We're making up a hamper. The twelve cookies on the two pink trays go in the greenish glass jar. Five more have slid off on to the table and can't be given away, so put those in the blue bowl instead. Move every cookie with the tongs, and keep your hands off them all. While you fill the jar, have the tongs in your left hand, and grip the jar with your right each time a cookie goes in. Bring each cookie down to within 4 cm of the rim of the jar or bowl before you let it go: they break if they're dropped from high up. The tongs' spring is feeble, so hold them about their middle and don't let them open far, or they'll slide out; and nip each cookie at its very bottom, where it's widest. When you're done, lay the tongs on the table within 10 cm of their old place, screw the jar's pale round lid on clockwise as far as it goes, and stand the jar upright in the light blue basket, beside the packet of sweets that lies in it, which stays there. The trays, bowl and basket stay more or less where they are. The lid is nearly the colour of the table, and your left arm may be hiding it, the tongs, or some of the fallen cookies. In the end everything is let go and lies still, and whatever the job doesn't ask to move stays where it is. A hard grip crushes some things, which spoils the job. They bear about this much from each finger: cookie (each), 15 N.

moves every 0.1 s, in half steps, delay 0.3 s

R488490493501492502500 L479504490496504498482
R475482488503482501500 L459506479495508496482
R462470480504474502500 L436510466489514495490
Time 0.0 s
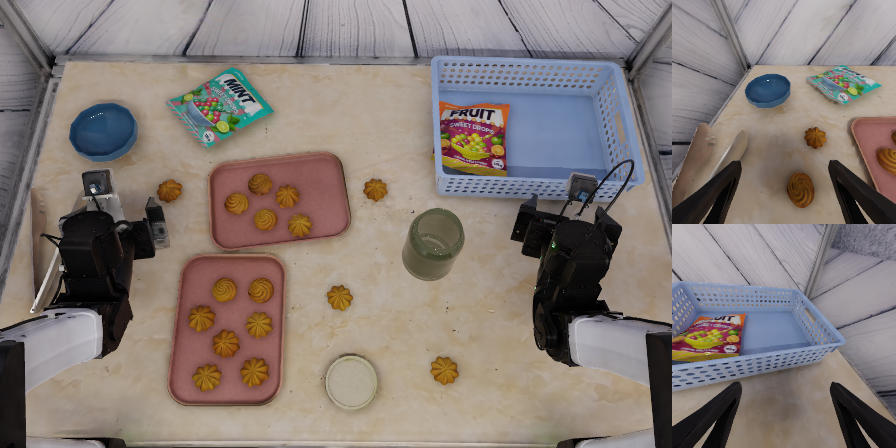C565 R589690348533535588594488469087 L417694347479546586598507520086

R454462478507468503500 L432508461488520493500
R449462479507464503500 L440506461488528493500
R463478484503472501500 L473506475491526494500
R459486482500470500500 L479506476491530494500
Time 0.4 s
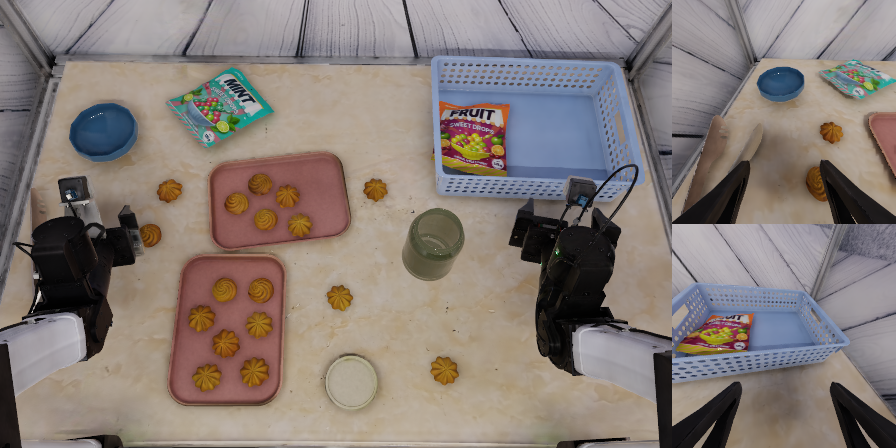C565 R586687346526534590596490476087 L408696344478549584597505522069

R455486480501468502500 L470500477492532496500
R449480475502464503500 L445494472492530496500
R462482483501472502500 L460488484496524498500
R456484479501468502500 L470496484492530496500
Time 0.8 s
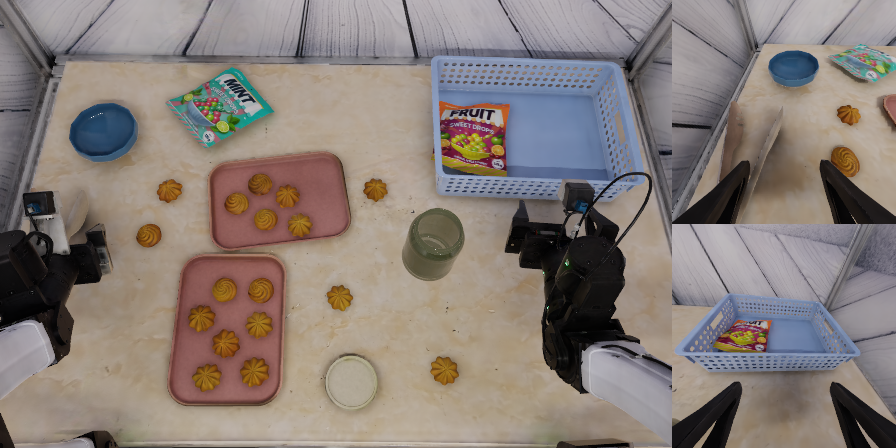C565 R581683343515532594599492487087 L400699338485555582599503516069

R450488473501464502500 L467510477488530493500
R453488474502466503500 L463510474488526493500
R445484470503460505500 L469508475491522494500
R437488468502454506500 L488506482494524495500
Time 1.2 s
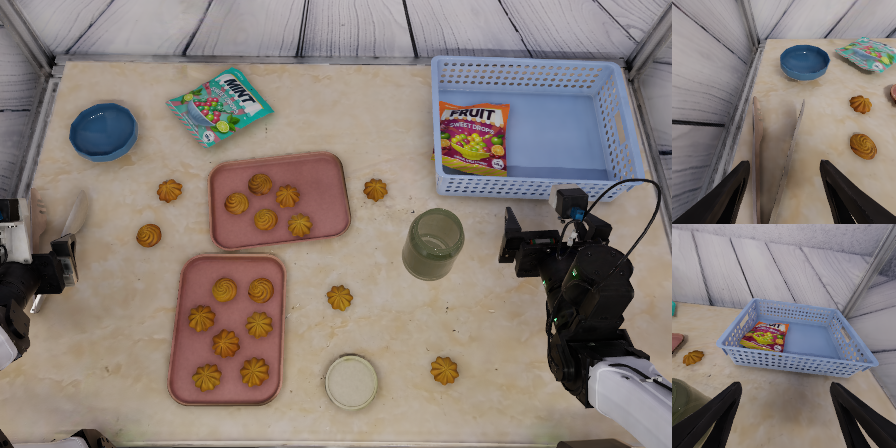C565 R573679340498530595600494505087 L388698333493559581600502507069

R427492460502446506500 L499504488497520495500
R422496457502442506500 L504500495499516496500
R422506457502442506500 L510496500501512497500
R427512458503446508500 L508494504502510496500
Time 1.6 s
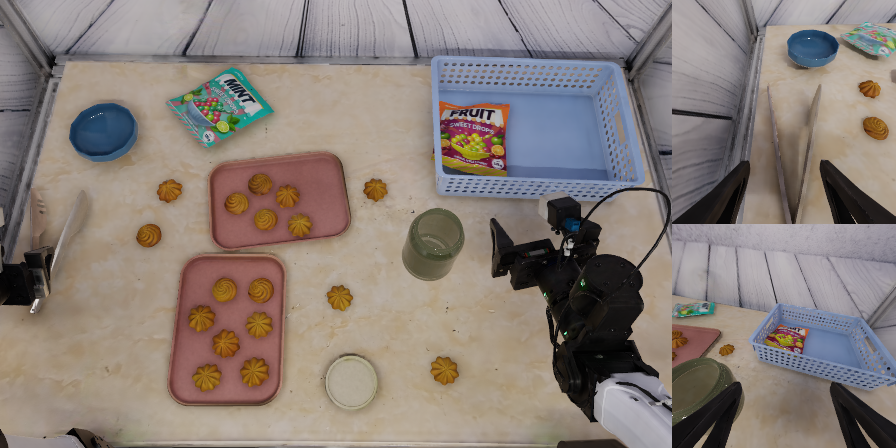C565 R566677335478528594597497523087 L381700329499563578600500501069

R439510464502456506500 L503492505503506498500
R450506473506464505500 L502490506503506498500
R459498479508470504500 L501492504
R466500482509474503500 L499496503
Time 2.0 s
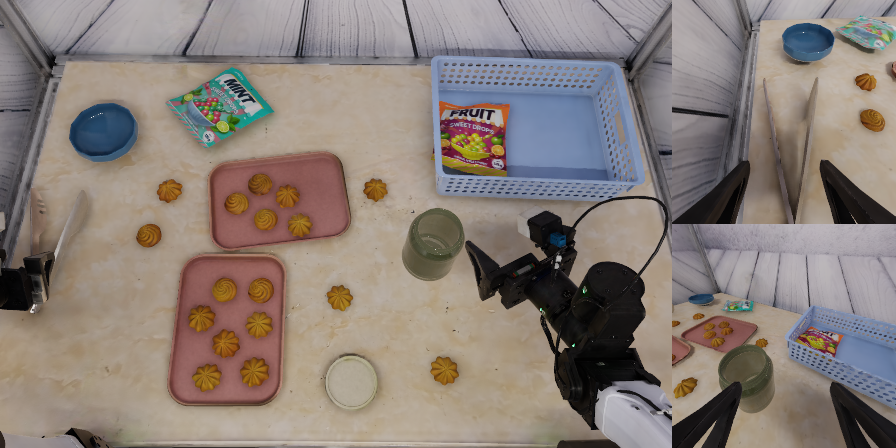C565 R556678329454528584588501548087 L382700329502564577600499497069

R470498484509478503500
R474496486509480503500
R482492491508484502500
R483492492508486502500
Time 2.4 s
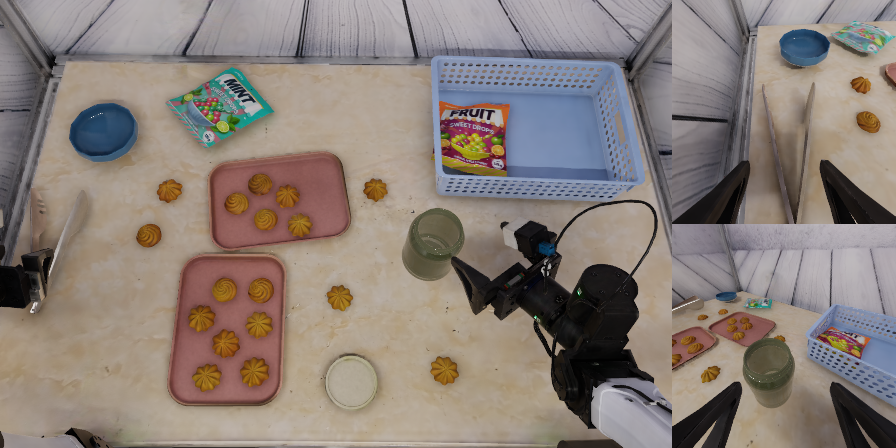C565 R551681326443527577581504559087 L382699329504563578600499495069

R483496492508486502500
R482500491508486502500
R487500492508490502500
R490494492508492502500
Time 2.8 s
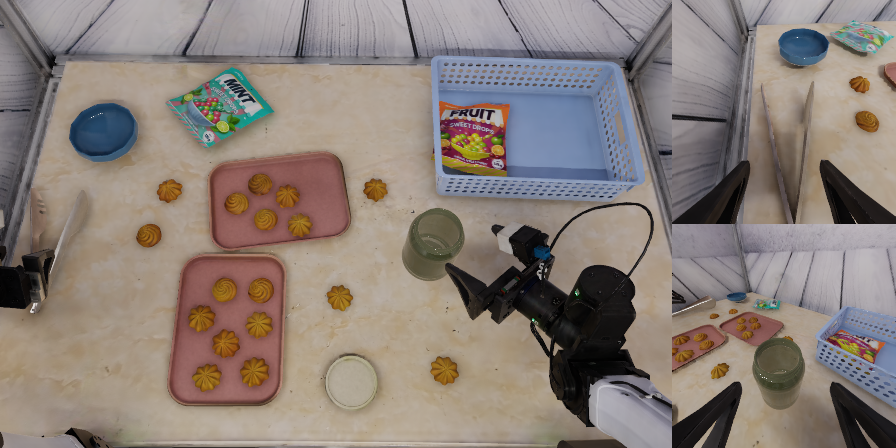C565 R548681324437526573577505564087 L382699329505563578600498495069

R493490497507494500500
R494488499507496500500
R494492499507496500500
R496492498506498498500
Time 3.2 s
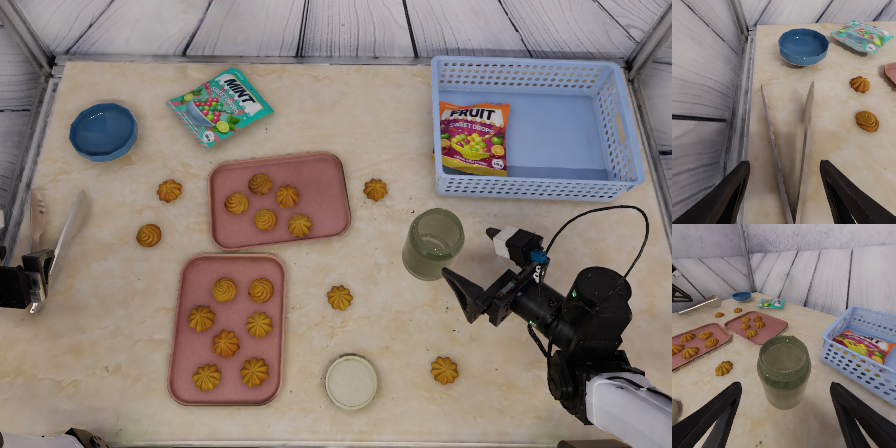C565 R547683324435525571575505566087 L382699329505563578600498495069

R496494498
R496496498
R496498498
hold
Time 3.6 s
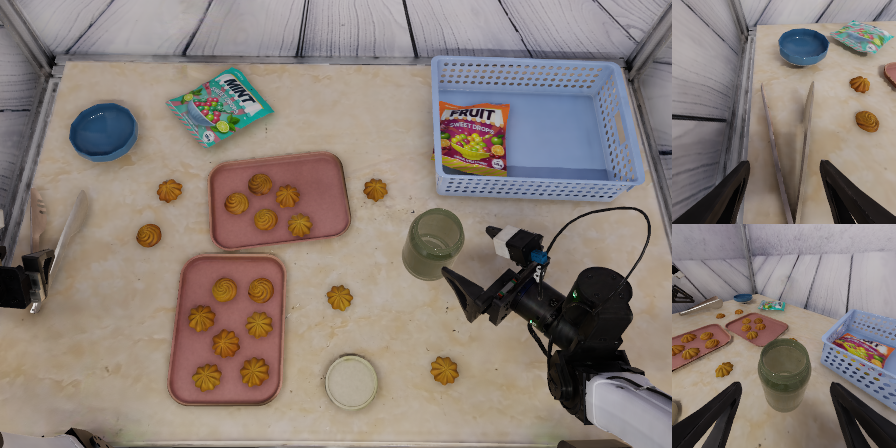C565 R547682324434524571574504567087 L382699329505563578600498495069

hold
hold
hold
hold
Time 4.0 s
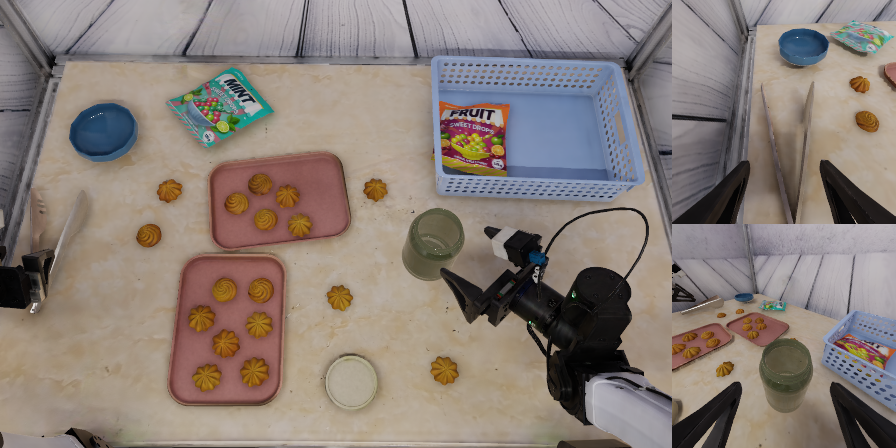C565 R546682323433524571573503568087 L382699329505563578600498495069

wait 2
R495504513 L505512511500498500500
R485508525 L510526522500496500500
R481512532 L515540529
R482504537 L519546528500494500500
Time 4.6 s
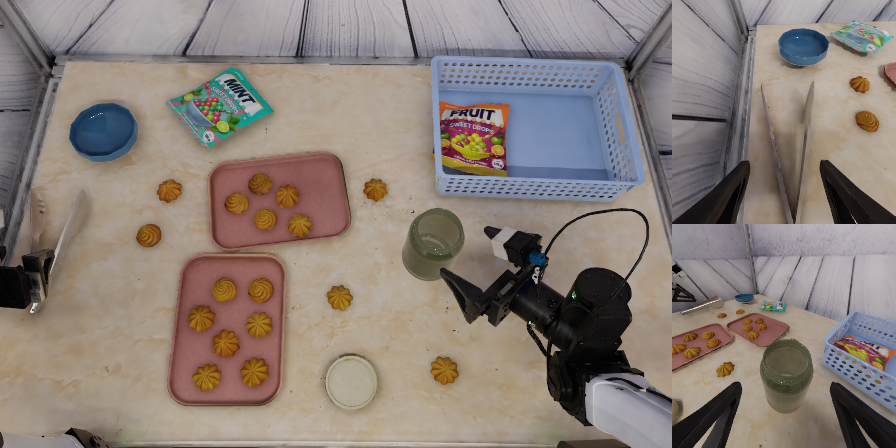C565 R546682323433523571573503568087 L382699329505563578600499495069

R487488541507504503500 L514540524500492500500
R492482534508504504500 L507522517501492502500
R494486531503504505500 L502516513502494503500
R494490526 L501516509
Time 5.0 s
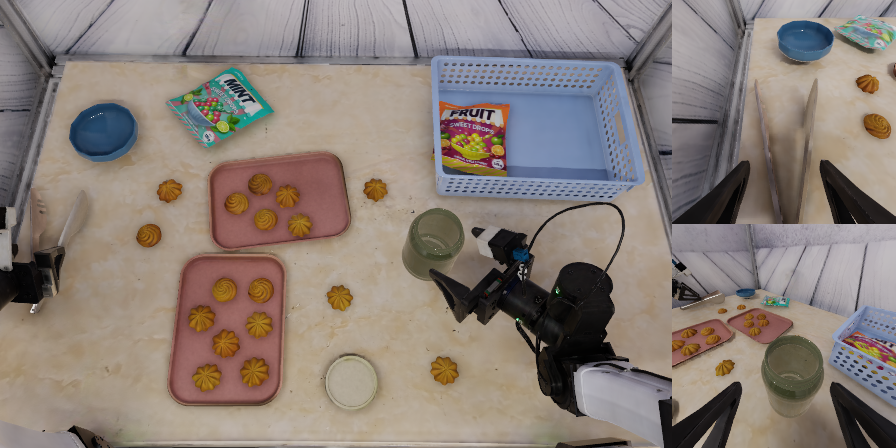C565 R543686325433526569572503569087 L384705333505564577600497496069

R492490527 L506526505
R491494526 L509526503
R496494522 L509522503
R498494518 L509520503
